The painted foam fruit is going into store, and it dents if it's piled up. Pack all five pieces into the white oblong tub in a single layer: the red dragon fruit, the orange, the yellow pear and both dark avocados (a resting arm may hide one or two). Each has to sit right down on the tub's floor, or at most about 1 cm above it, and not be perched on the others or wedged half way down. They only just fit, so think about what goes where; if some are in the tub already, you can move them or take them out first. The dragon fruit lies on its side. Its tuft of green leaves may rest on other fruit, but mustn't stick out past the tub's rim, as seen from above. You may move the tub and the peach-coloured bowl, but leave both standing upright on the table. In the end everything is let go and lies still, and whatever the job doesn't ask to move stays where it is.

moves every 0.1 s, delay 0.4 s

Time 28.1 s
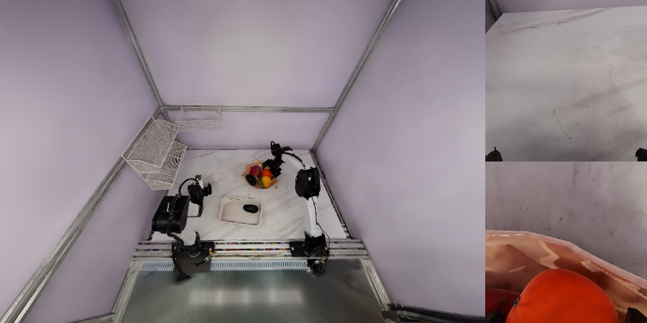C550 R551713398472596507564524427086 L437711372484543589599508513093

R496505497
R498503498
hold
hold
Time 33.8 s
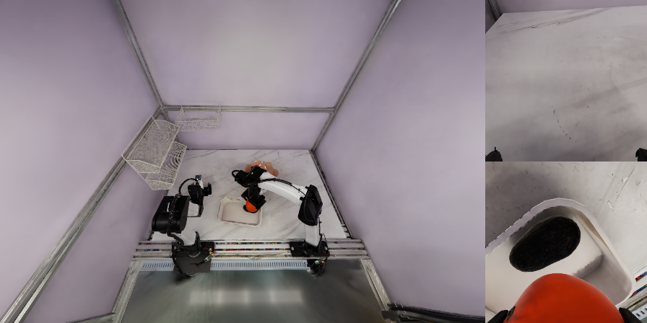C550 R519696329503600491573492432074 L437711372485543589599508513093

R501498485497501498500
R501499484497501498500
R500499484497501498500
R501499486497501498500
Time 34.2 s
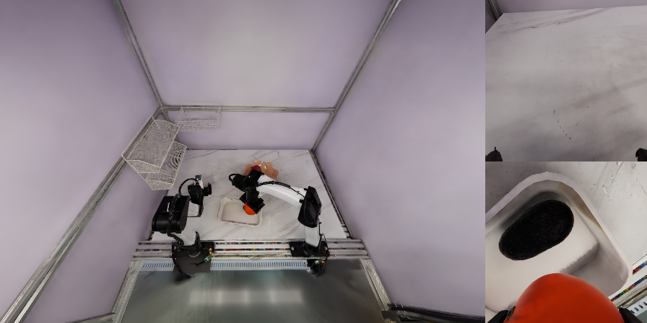C550 R518695326504599490572490431074 L437711372485543589599508513093

R503499489497501498500
R504499492497501498500
R504499493497500498500
R504499493497500498500
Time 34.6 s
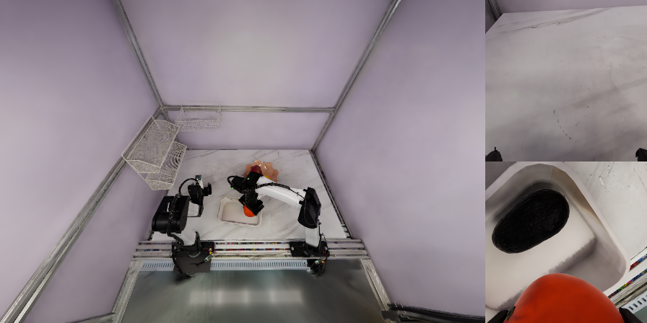C550 R517695324504599490572490431074 L437711372485543589599508513093

R504499494498500498500
R503499495
R502500496
R501500497
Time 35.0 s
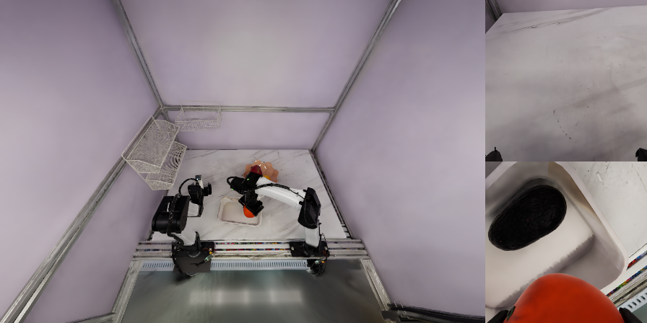C550 R517695323504599489572489431074 L437711372485543589599508513093

hold
hold
hold
hold
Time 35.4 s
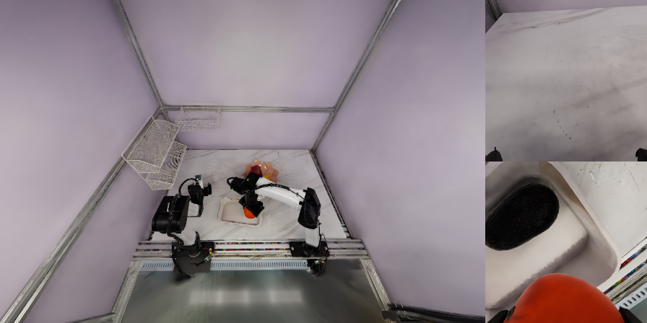C550 R518695321506599488571487431074 L437711372485543589599508513093

R501503500499500499500
R500506500
R500508500499500498500
R500511500498500497500
R499513500498500497500
R499514500498500496500
R499513500498500496500
R498510501
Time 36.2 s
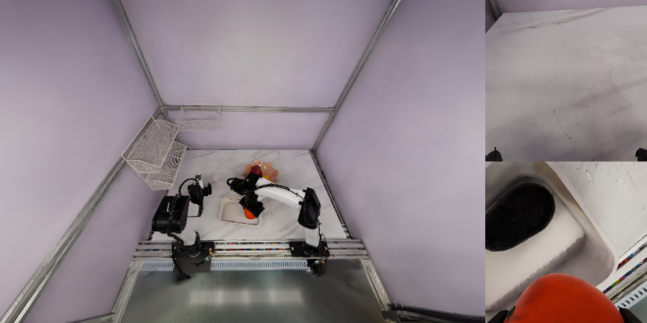C550 R518696321507599487571486431074 L437711372485543589599508513093

R499509501
R499509501
R499511501
R498512501
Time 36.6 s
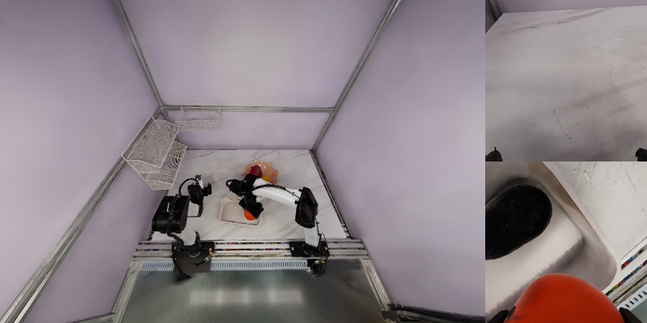C550 R518699321511598485571482432074 L437711372485543589599508513093

R497513502
R496512502
R496512502
R496511503
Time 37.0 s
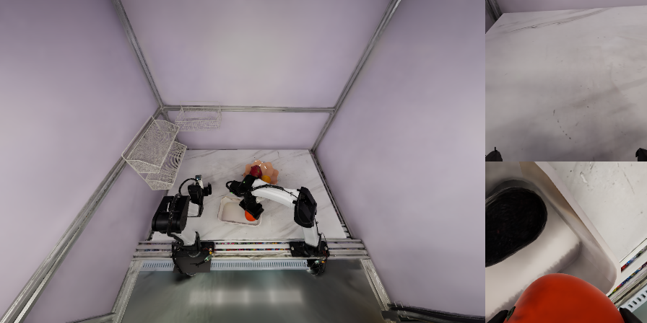C550 R519702320513598483570479432074 L437711372485543589599508513093

R496511503
R496511503
R496511503
R496511503
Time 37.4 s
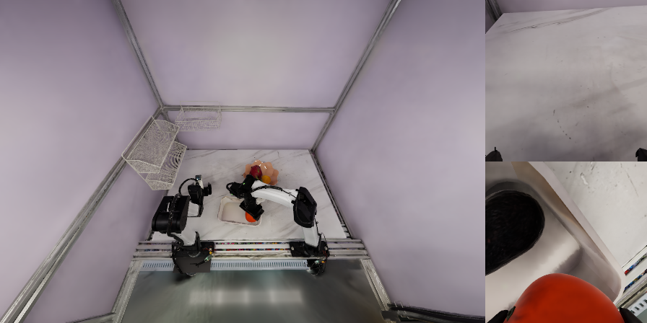C550 R520705320513598483570479432074 L437711372485543589599508513093

R496511503502500503500
R496511503502500503500
R495510503
R494509503502500503500
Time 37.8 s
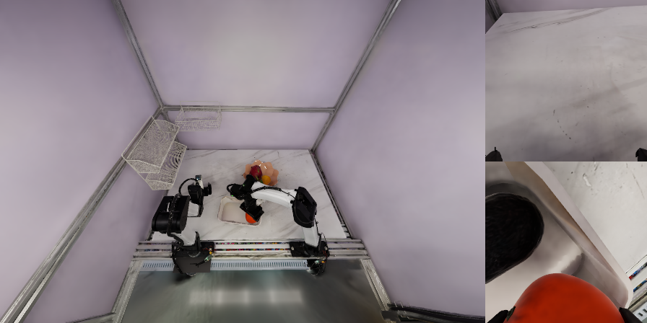C550 R520708320513598483570479432074 L437711372485543589599508513093

R494509503502500503500
R496510503
R496510503
R496510503
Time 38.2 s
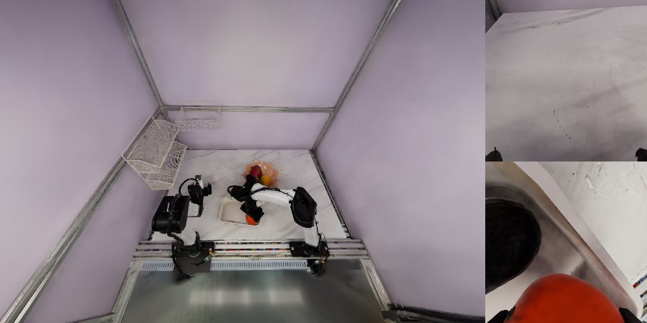C550 R520712319513598483570479432074 L437711372485543589599508513093

R497510503
R497511503
R497508502
R497505503
